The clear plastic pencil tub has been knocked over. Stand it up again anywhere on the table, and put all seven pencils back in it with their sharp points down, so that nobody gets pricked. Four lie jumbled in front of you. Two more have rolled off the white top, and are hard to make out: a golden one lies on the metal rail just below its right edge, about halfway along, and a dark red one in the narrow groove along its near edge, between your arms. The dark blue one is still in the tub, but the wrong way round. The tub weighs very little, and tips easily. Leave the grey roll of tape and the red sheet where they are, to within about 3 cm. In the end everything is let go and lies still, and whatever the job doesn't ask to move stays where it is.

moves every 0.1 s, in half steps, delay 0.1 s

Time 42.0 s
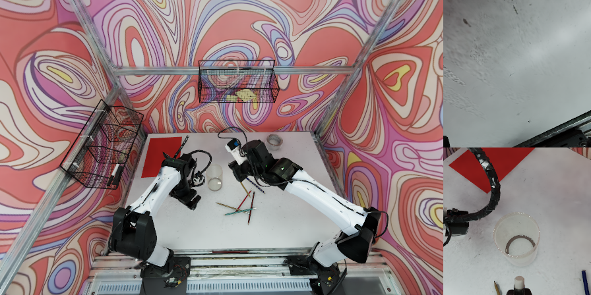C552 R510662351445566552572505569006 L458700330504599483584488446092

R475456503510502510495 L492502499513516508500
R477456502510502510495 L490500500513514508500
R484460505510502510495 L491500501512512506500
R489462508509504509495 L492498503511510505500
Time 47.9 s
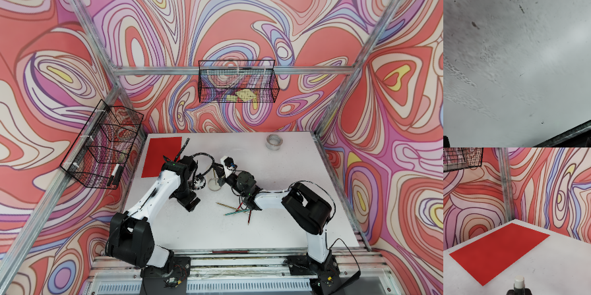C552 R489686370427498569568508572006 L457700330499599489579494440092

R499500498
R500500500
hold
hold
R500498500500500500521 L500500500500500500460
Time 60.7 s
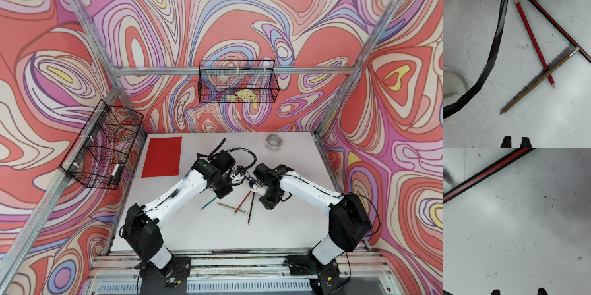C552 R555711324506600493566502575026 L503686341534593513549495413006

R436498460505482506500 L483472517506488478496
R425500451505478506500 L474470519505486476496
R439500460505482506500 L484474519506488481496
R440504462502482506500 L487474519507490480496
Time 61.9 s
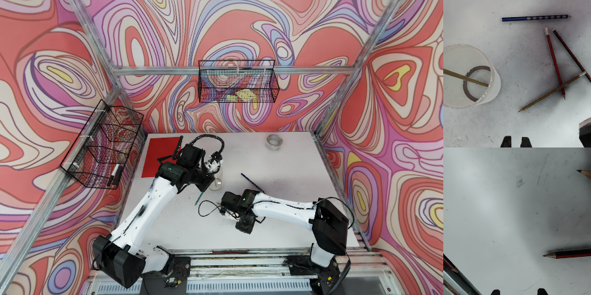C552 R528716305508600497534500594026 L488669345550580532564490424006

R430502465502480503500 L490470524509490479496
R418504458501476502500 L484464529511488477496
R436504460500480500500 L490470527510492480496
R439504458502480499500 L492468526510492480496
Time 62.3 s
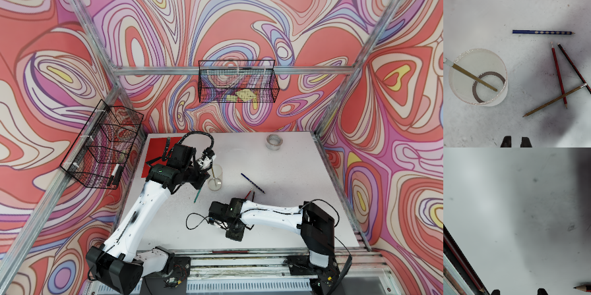C552 R517718300507600498523500597026 L484664347554575538568488428006

R439504458500478497500 L490466527510492480496
R430504455500474497500 L484462532512490479496
R442504458500478497500 L488466528510492480496
R456504463501480494500 L493464528511494482496
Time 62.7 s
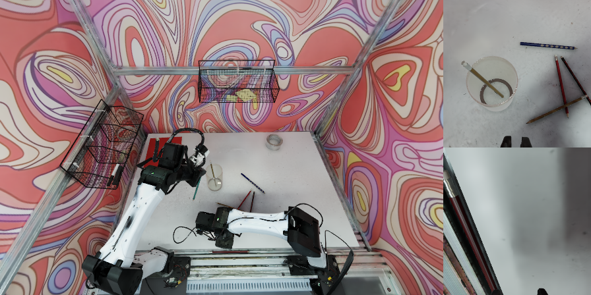C552 R506720294508600499513500599026 L480660349556570544572485432006

R466502470501482494500 L497466527511494482496
R464500472502482496500 L497468530511494485496
R470500472502482496500 L498468528511496485496
R477500475502484496500 L499472526511498487496
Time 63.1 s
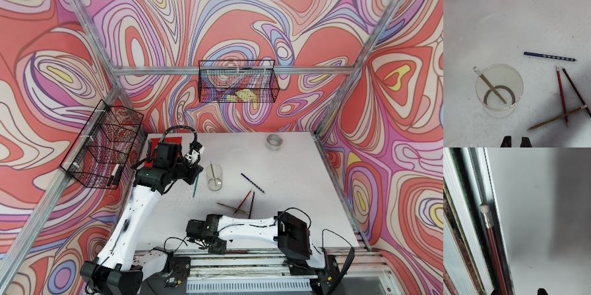C552 R501721290509600500506500600026 L478657350558566547573483434006

R481498481500488497500 L500472524512498489496
R487500485500490497500 L500472524512498489496
R485498486500490497500 L500470524512498489496
R483500483500488497500 L500472524512498489496
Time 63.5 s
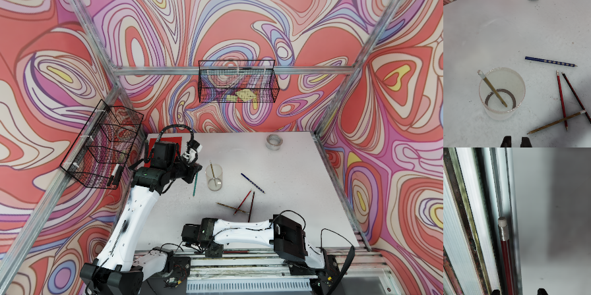C552 R498721289510599500502500600026 L477655351559564549574481435006

R481500481500488497500 L500472524510498490496
R487500482500490497500 L502472523511500492496
R492498486500492497500 L504474522511500492496
R496496491500494497500 L505476521511500492496
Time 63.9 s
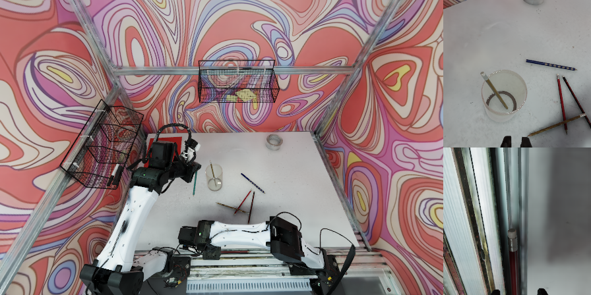C552 R496722287511599500499500600026 L476655352559563550575480436006

R497496492500494497500 L505476521511500495496
R497498492 L505478521511502495496
R497498492 L505480521511502495496
R497500492 L504482519509502496496
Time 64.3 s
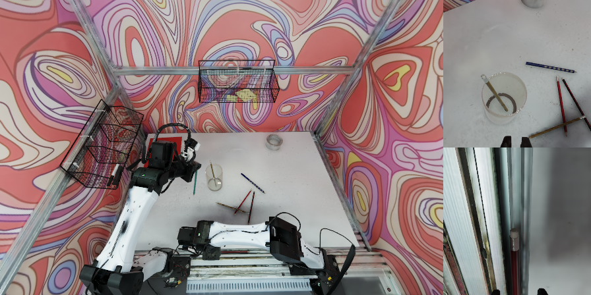C552 R496721287511599501498500600026 L477653352560561551574481436006

R498500494 L503486515505500496496
L503494510
L502502506
L500508503
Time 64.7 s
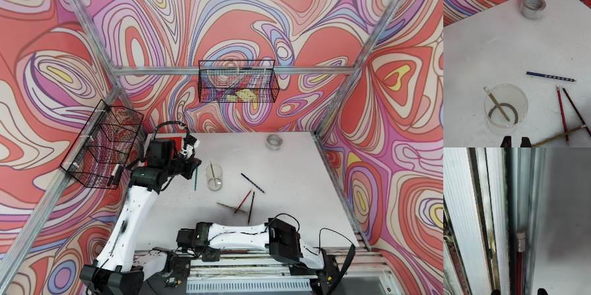C552 R496721286512599501496500600026 L477651354562558553574482435006

L498506501
L500504500
hold
hold
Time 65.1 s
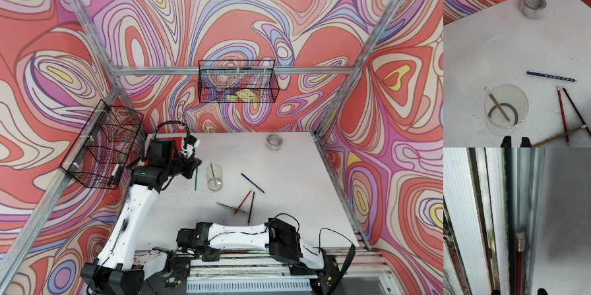C552 R496721286512599501496500600026 L477651355561558553574481435006

hold
R498502501501500502484 L506496508502500499496
R497504502501502502484 L511490519505500496496
R496506501500502500491 L525482544511500492496
R494510502 L536474566518500487496
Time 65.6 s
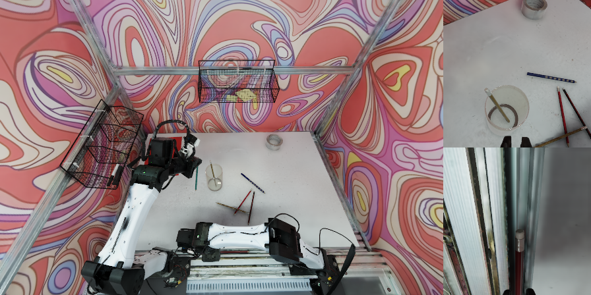C552 R496721286512599501496499600010 L477651357562557554574480436006

R494510502 L534474560516500488496
R494510502 L539470563518502487496
R491510501 L542464568522502486496
R491510501 L541466567521502487496
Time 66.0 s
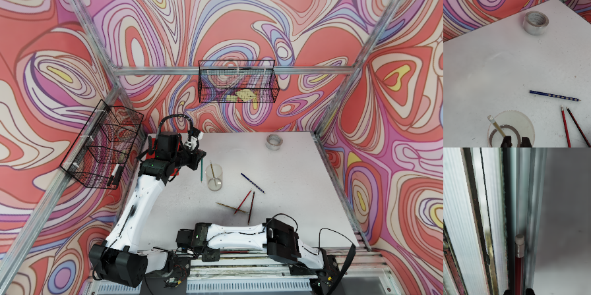C552 R496723286513599501496499600010 L482649367564551557573480435006

R490514503 L540480562517500490496
R490516503501504504500 L538490559516500491496
R490520503 L531506546512500493496
R490524503 L523520538509500496496
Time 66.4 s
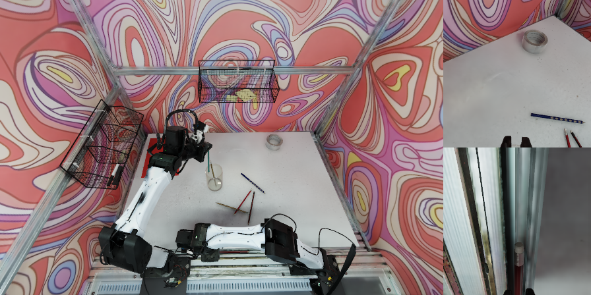C552 R494725287512599501496499600010 L488650376567545559572480433006

R494526502 L513546521508498497496
R498526501 L506576505
R501520502 L504572499
R503518500 L501560494
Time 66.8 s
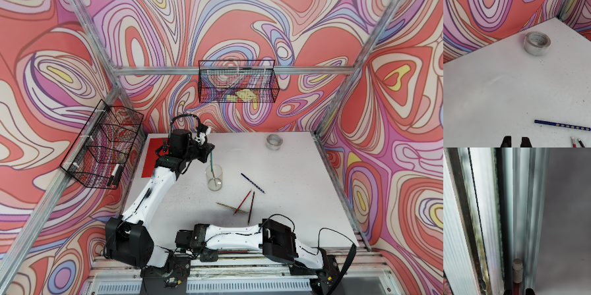C552 R493727287511599501496499600010 L489661378567546558572478434006

R506518501 L499548496512500499496
R506520501 L497558490510500500496
R506520501 L498560487510500500496
R504518499 L499546488512500499496
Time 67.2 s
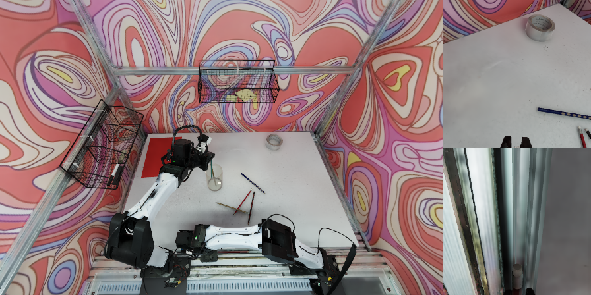C552 R493728287511599501496499600010 L489673376567546558572478434006

R506516501 L499536491514500499496
R506516501 L500522493513500498496
R506514501 L501518494512500499496
R506514501 L501516494510500500496
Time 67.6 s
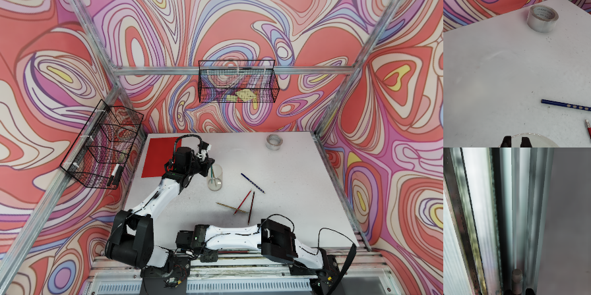C552 R493729287511599501496499600010 L488680375567545559572479434006

R506514501 L500518493508500501496
R507514500 L500522493506500501496
R506512501 L500522493
R504508502 L500520493
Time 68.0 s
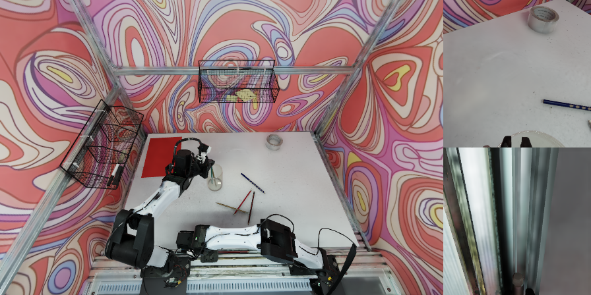C552 R494730287512599501497499600009 L488682375567543560572480433006

R500504503 L500524493
L500528493
L500528493
L501524494
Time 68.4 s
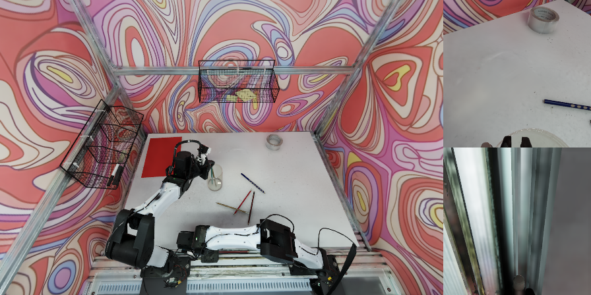C552 R494731286512599501497500600009 L488683375568542561572481433006

L501520494
L501520494
L500520493
L500520493
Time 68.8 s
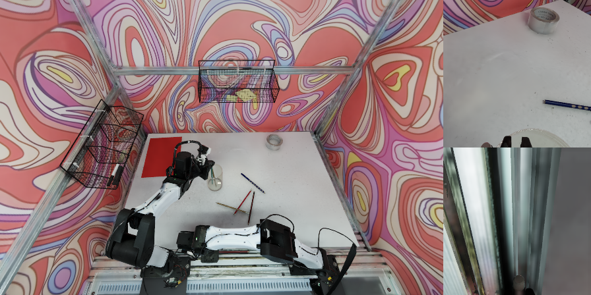C552 R494731286512599501498500600009 L488683375568541561572481433006

L500518493
L500510497
L500504500
hold
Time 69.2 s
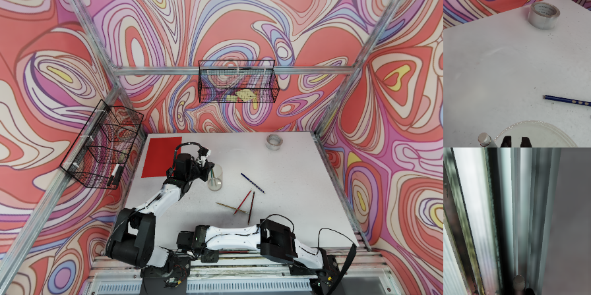C552 R494731286512599501498500600009 L488685374568543560572480433006

hold
hold
hold
R500504500
